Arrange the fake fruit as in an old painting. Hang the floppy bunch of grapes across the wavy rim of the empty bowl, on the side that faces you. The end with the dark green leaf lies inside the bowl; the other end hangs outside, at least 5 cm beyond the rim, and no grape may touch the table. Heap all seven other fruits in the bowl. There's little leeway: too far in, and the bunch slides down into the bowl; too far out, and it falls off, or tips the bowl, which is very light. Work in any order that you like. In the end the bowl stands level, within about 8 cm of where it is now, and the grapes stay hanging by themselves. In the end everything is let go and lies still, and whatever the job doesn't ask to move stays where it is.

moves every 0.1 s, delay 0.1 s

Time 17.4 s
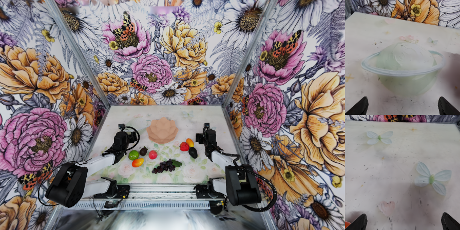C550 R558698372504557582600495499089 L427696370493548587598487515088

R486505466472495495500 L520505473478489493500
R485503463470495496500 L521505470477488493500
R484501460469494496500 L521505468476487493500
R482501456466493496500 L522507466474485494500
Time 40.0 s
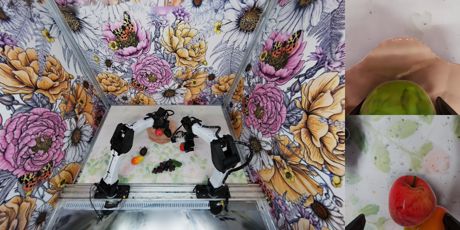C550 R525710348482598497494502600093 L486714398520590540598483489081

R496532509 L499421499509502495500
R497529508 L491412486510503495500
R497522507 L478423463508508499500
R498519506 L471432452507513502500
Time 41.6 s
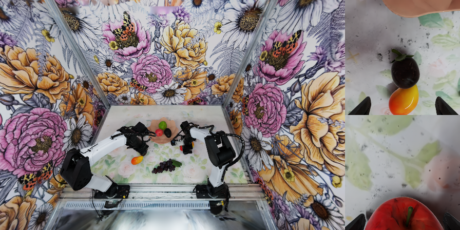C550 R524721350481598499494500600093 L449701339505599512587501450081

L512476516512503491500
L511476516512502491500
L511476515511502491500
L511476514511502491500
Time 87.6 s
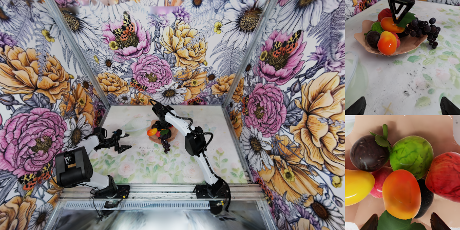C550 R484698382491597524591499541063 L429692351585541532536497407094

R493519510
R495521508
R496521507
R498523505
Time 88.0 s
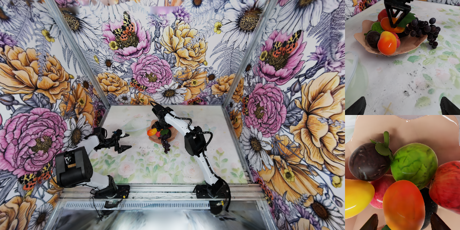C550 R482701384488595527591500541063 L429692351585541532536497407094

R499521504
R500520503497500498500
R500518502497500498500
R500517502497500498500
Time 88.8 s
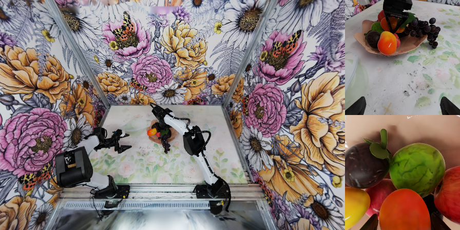C550 R482706384490596525591499541063 L429692351585541532536497407094

hold
hold
hold
hold
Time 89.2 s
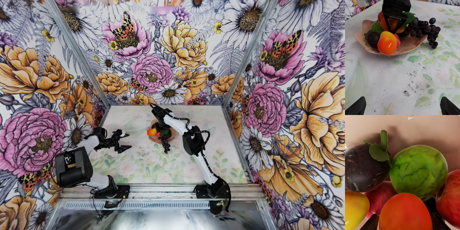C550 R481706385490596525591499541063 L429692351585541532536497407094

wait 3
R500500500500500500460
R500500500500500500460
R500500500500500500460
R500500500500500500460
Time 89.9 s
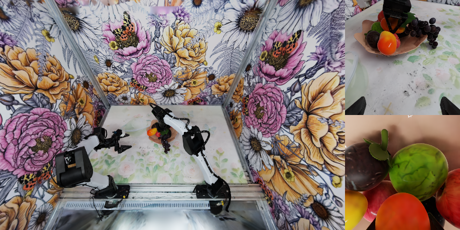C550 R481706385490596525591499541052 L429692351585541532536497407094

R500500500500500500460
R496495506501500501490
R493490511502500502490
R491485515503500503490
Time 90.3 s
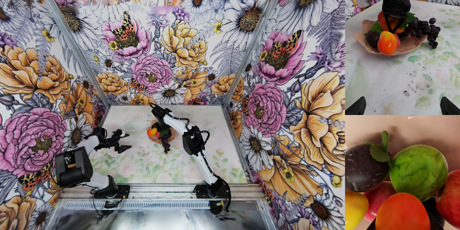C550 R480705387489596526591499541052 L429692351585541532536497407094

R494482514504500503490
R500477509504500503490
R506473506505500504490
R517470501504503504490
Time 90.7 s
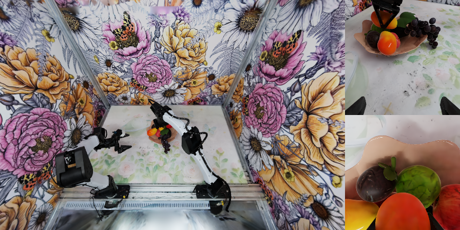C550 R478700390486594530591500541052 L429692351585541532536497407094

R526463498504507506490
R538459495500515505490
R545459494496522505490
R547472488490529504490
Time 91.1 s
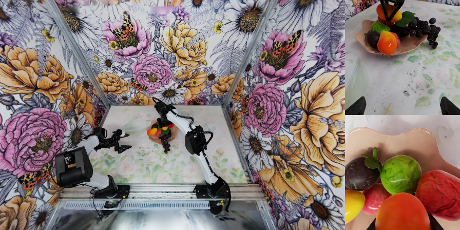C550 R488694390488595530595502531052 L429692351585541532536497407094

R549487479484533501490
R539497473484531501490
R530500470485527500490
R519500474490520501490
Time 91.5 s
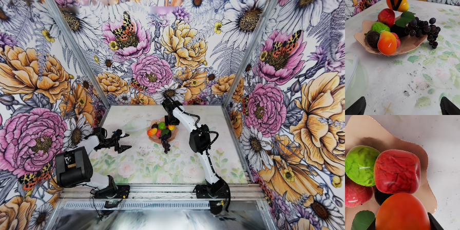C550 R501696386497599517600503502052 L429692351585541532536497407094

R512497480495515502490
R507492487499510503490
R503486493502507503490
R501483498503504503490
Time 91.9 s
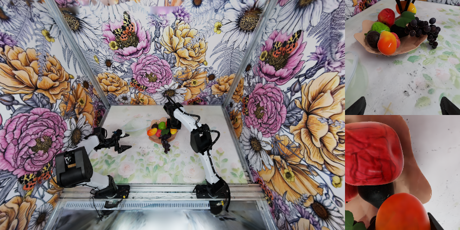C550 R504699382499599510600502492052 L429692351585541532536497407094

R501484498503503503490
R502485498503502503490
R502485498503502503490
R502486498502502502490
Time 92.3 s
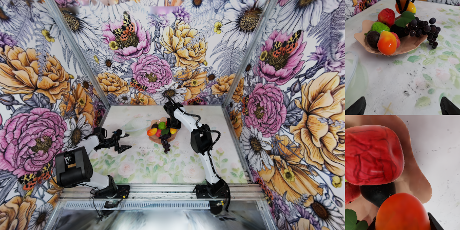C550 R504697381497599512599504490052 L429692351585541532536497407094

R502492499
R502499499
R501502500
R501502499
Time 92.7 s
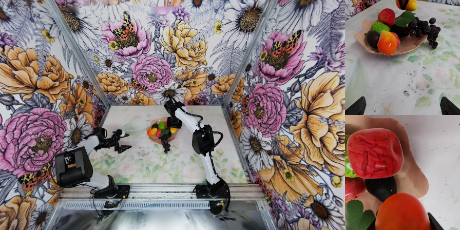C550 R504695382496599514599505489052 L429692351585541532536497407094

R500502499
hold
R500502500
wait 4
R500510500
R499518501
R500525501
R499525502
R497520504
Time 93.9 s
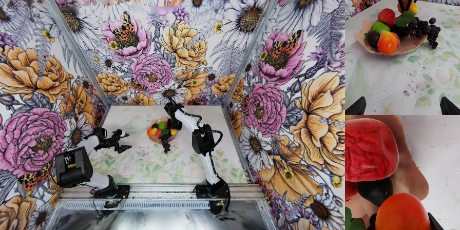C550 R505702380499599510599503489052 L429692351585541532536497407094

R497516505503500502490
R497510506503500502490
R497508505503500502490
R497503504
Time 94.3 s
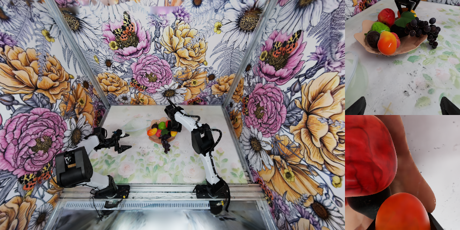C550 R504706381497599511599504489052 L429692351585541532536497407094

R499503503
hold
hold
hold
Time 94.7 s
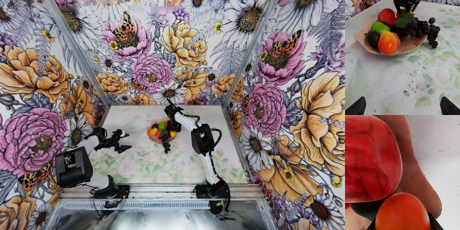C550 R503706381496599512599505489051 L429692351585541532536497407094

hold
hold
R501497500
R501497500
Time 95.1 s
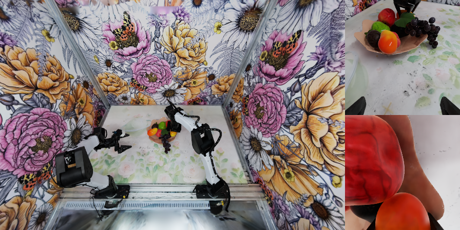C550 R503707381496599513599506489051 L429692351585541532536497407094

R501497500
hold
hold
hold
R501499500500500499514
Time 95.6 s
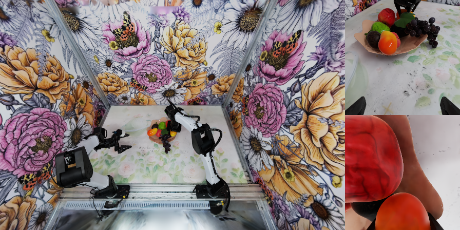C550 R503707381495599513599506489052 L429692351585541532536497407094

R501499500500500499511
R501499500500500499510
hold
hold
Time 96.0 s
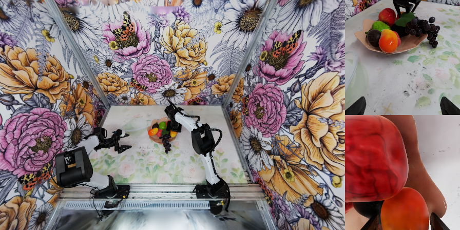C550 R503707381495599513599506489062 L429692351585541532536497407094

hold
R501486500
R502472500
R502452495503498501500
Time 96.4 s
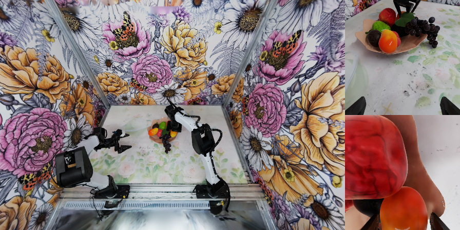C550 R504703381497599513599505489062 L429692351585541532536497407094

R503440488505496502500
R502450474510491502500
R499463467515487502500
R493484459518484502500
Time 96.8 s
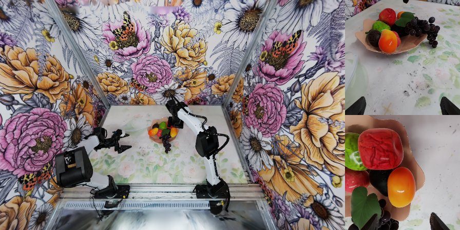C550 R508685372495597522600506495062 L429692351585541532536497407094

R483497463522482502500
R472506466528481503500
R466507468533480503500
R461506471534481503500
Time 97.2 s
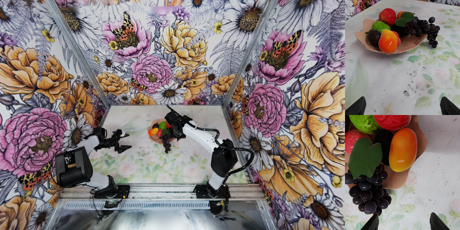C550 R505688354491592538599503514062 L429692351585541532536497407094

R458502477534483504500
R462500488526490504500
R469500493518496504500
R478497503512500505500
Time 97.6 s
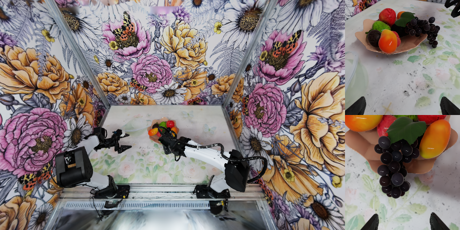C550 R495690343483581556595497532062 L429692351585541532536497407094

R487499506507502504500
R492502507504502503500
R492502505503501503500
R492503504503501503500
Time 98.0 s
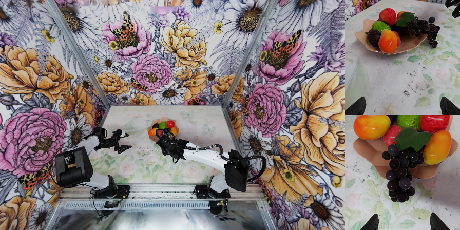C550 R494688344483578560595497531062 L429692351585541532536497407094

R492503503502501503500
R493504502
R494504501
R496505501
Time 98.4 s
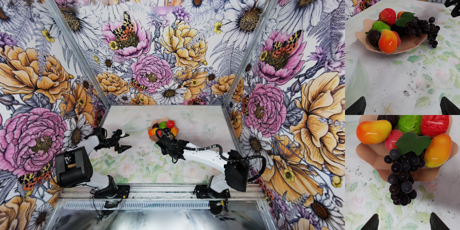C550 R492688345481576562596499529062 L429692351585541532536497407094

R498505500
R500503500
hold
hold
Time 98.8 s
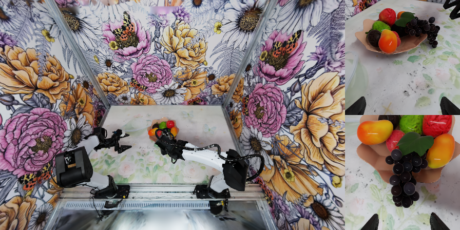C550 R492689345482576562596499529062 L429692351585541532536497407094

hold
R499510506502500500518
R498519513504499501518
R497525518503499501510
R494522521503499501500
